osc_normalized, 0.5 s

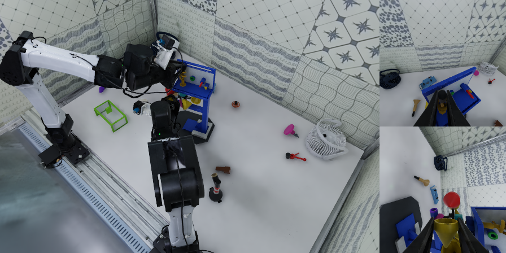R 327 51 178, 78 58 -22, 32 -6 95, 38. L 377 39 312, 96 -13 -24, -14 -99 -1, 14. Camera -112 -423 856, 46 40 -79, 66 -75 0

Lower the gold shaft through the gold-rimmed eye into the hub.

[-0.003, 0.002, 0.002, 0.000, 0.000, 0.000, 0.21, -0.002, 0.012, -0.055, -0.027, -0.020, -0.036, 1.00]
